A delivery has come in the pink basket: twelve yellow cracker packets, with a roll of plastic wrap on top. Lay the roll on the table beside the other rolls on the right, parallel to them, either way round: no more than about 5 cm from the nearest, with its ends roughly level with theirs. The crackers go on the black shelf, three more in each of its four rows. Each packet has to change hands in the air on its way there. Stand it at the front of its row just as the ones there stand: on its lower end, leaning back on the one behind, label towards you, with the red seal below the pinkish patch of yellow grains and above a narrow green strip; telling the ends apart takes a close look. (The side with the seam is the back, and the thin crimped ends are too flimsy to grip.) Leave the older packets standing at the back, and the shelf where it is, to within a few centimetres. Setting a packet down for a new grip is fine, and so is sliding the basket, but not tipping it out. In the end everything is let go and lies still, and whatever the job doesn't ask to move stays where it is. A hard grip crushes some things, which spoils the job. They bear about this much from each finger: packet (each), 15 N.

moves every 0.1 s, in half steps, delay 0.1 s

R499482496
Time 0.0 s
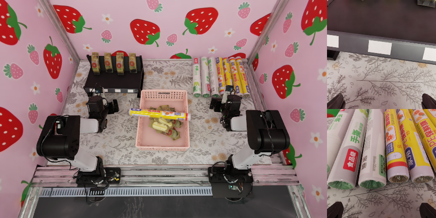C559 R579711392505549587599506491094 L420711391490553584599499512094

R499466490
R492440485500494498500
R485424482502490498500
R467430478495476495500
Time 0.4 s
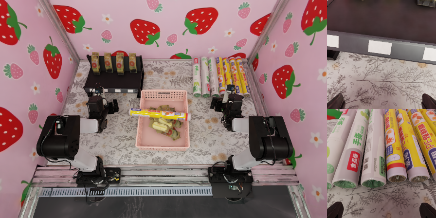C559 R579706390505548587599506491094 L420711391490553584599499512094

R450444474491464493500
R434460471487454490495
R425470466484448488495
R419470464484444488495
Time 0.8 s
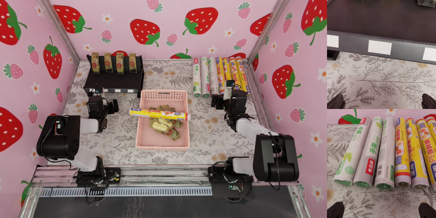C559 R573695386492550586600502508090 L420711391490553584599499512094

R418466462486442488495
R418464462486440488495
R420464460488440487495
R420466458488440487495
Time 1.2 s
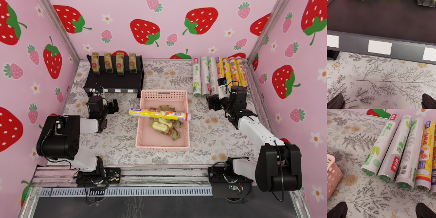C559 R564690383476555580595497530084 L420711391490553584599499512094

R419470454489440489495
R419470452489440489495
R421470452489440489495
R423474454489440489495
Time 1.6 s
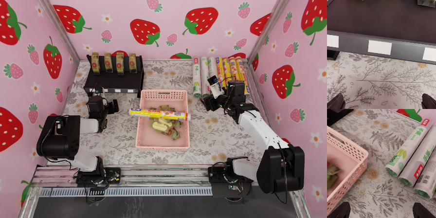C559 R554685378460561568584494555077 L420711391490553584599499512094

R423482454487440490495
R425492451485442490495
R424492448485442490495
R426492447487442490500
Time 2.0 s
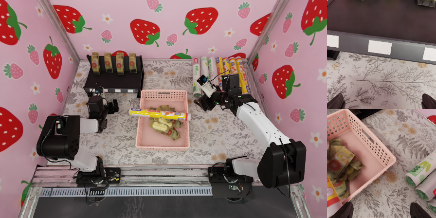C559 R543681374447567553565492575069 L420711391490553584599499512094

R429490449487442492500
R431492449487442492500
R433494448487442492500
R452496456489456495500
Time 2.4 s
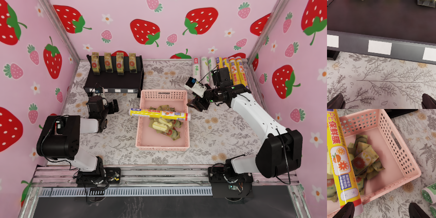C559 R531679369440573532540493592068 L420711391490553584599499512094

R458496457487460496500
R462496461487464496500
R457494463490464497500
R469496468490474499500
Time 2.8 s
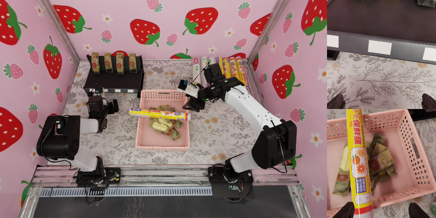C559 R526679367439576521525494597068 L420711391490553584599499512094

R476496469490478501500
R478494473490480501500
R473492475492478501500
R472494473490478501500
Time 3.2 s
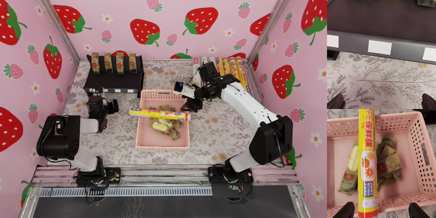C559 R523679365439578514516495599068 L420711391490553584599499512094

R479494477490482501500
R481494476490484503500
R481494476490484503500
R481494476492484503500
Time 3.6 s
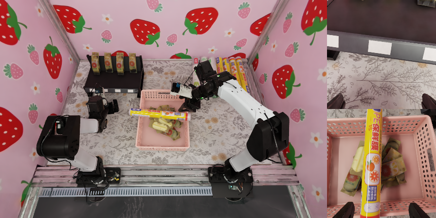C559 R521679364439579509509496600068 L420711391490553584599499512094

R485494480492488503500
R489494481492490503500
R492494485493492505500
R490494485493494505500
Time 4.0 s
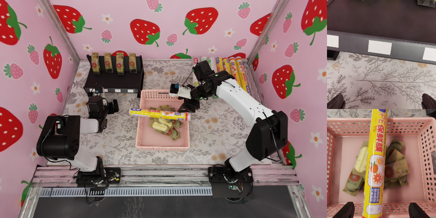C559 R520679363440579507506497600068 L420711391490553584599499512094

R490494485493494505500
R492494487495496505500
R495496491496496503500
R497498494
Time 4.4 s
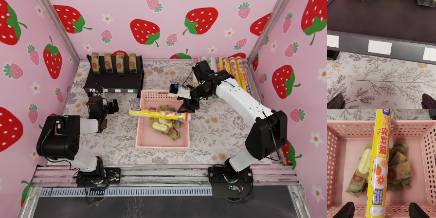C559 R519678361438578503504499600068 L420711391490553584599499512094

hold
hold
hold
hold
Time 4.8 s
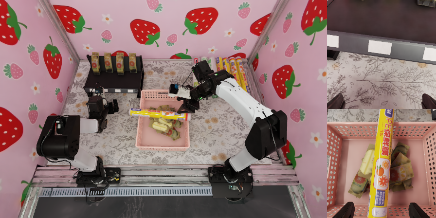C559 R519678361438578502503500600068 L420711391490553584599499512094

R488512502500502500500
R474522501500504500500
R454542504500508500500
R442560506498514500500
R459554512498516498500
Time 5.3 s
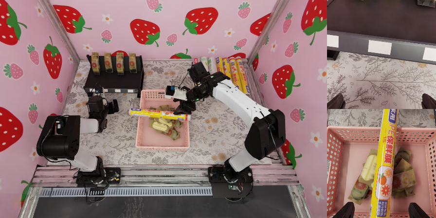C559 R513680359437577501501500600068 L420711391490553584599499512094

R458552520502518498500
R457550526506520499500
R461550523506518497500
R464554519504516497500
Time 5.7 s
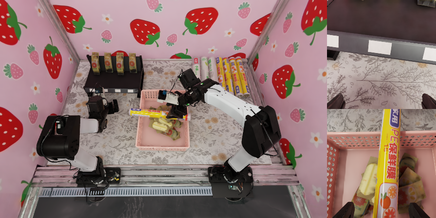C559 R505688359436577502505501600068 L420711391490553584599499512094

R471546526504516497500
R479540525506514499500
R483536520506512497500
R488534518504510497500
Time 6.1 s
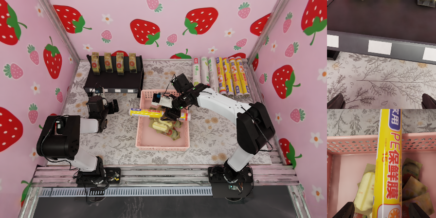C559 R500693360437577503507502600068 L420711391490553584599499512094

R488530518504510497500
R494530515504510497500
R496528513504508497500
R496528513503508496500
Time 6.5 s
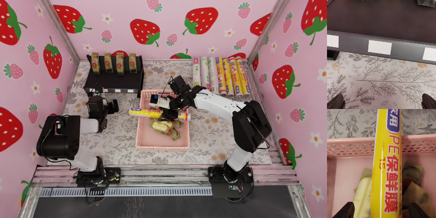C559 R497696360436577504508501600068 L420711391490553584599499512094

R494528513503508496500
R496528513503508496500
R500520512504508497495
R504516514504508497495
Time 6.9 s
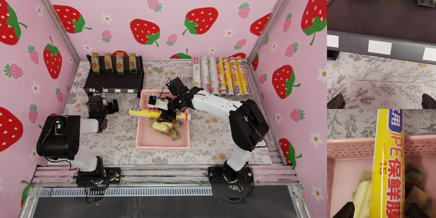C559 R495698360436577504508501600066 L420711391490553584599499512094

R506516511503508496492
R508516511501508496492
R507516509501508496492
R507516509501508496492
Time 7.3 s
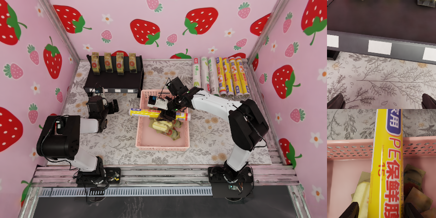C559 R495699361436577505508501600054 L420711391490553584599499512094

R507514509501508496492
R505510505502506498492
R503504504502504500492
R500502502502502500492
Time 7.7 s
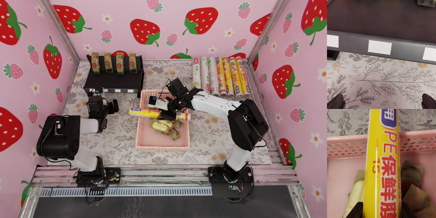C559 R496701362438578507511500599044 L420711391490553584599499512094

R500498502500500500492
R498496500500498500494
R498496500500498500495
R498496500500498500495
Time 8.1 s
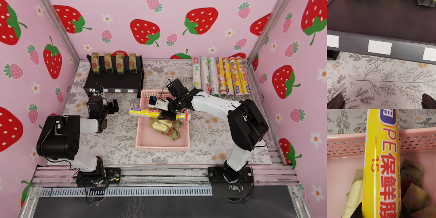C559 R496701362438578508512500599038 L420711391490553584599499512094

R498496500500498500495
R500496500500498500506
R500496500
R498496500
R498496500
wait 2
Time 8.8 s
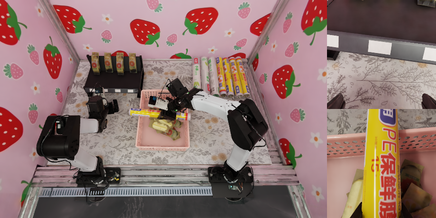C559 R496701362438578507512500599038 L420711391490553584599499512094

hold
R501478506500502502500
R503460510
R511448537502514502500
R518444558502524502500
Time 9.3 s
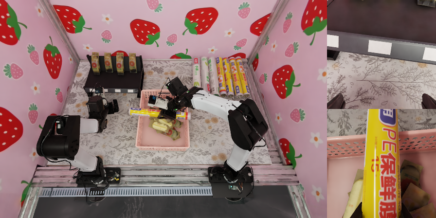C559 R496698362439579507512500599038 L420711391490553584599499512094

R522460556500524502500
R527476565498530500500
R530492571496534499500
R533496578496538499500
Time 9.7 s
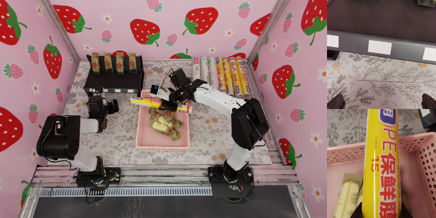C559 R499692372439578515523500597038 L420711391490553584599499512094

R536492590498542498500
R536486592500544500500
R532484591502542500500
R534486590500544500500
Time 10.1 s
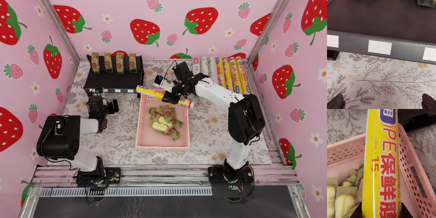C559 R503691383443579524539500592038 L420711391490553584599499512094

R536486592500546500500
R535486584500542500500
R540486586500546500500
R542486587500548500500
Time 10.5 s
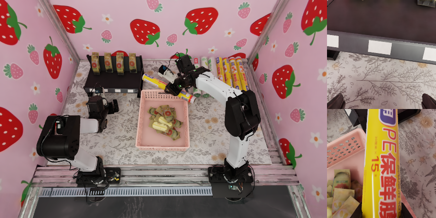C559 R507690396449579534555500583038 L420711391490553584599499512094

R536488576502544500500
R541486579502546500500
R545486583500550500500
R538484572502544502500
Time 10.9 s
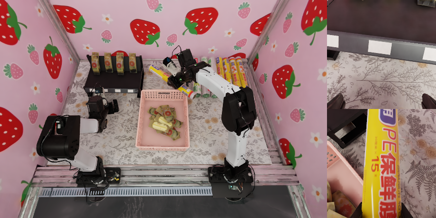C559 R511689406457580542570500571038 L420711391490553584599499512094

R546486575502548500500
R550486574500554500500
R554482586502560500500
R562482587502564500500
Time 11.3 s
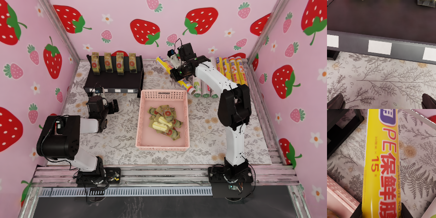C559 R516687419468580551585500553038 L420711391490553584599499512094

R567484578502566498500
R568484572500566498500
R567486566500566498500
R569488563500568498500
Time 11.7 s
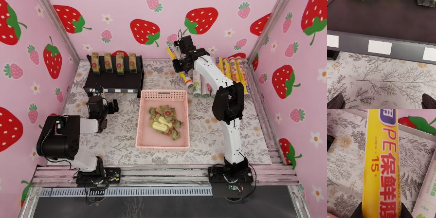C559 R522684430483580558596500528038 L420711391490553584599499512094

R568520556500562498500
R565550548497556496500
R555558531495544495500
R538566527499532496500
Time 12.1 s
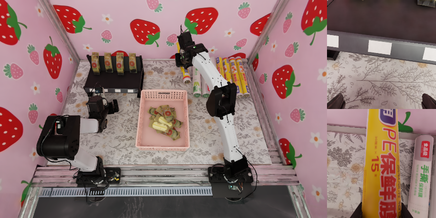C559 R527687437496581559600500507038 L420711391490553584599499512094

R527566525504522497500
R520564526508516499500
R516534530514512500500
R515516536518512502500
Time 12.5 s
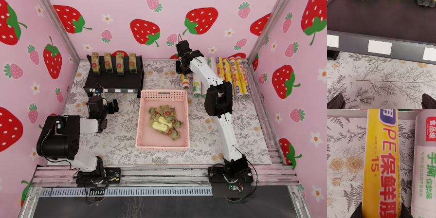C559 R530703437502585553600497501038 L420711391490553584599499512094

R515510536518512502500
R515514534516510502500
R516518530514510500500
R516520528514510500500
